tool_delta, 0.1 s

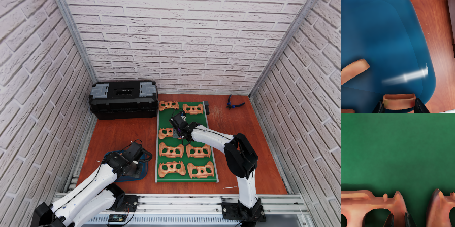R 93 839 499, -2 84 55, 100 1 3, 13. L -148 818 260, 6 97 23, 97 0 -24, 29. Camera 900, 3 80 60, 100 -4 0

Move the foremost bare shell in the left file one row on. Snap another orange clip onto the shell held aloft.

R501500498500499500487 L500500500500500500471
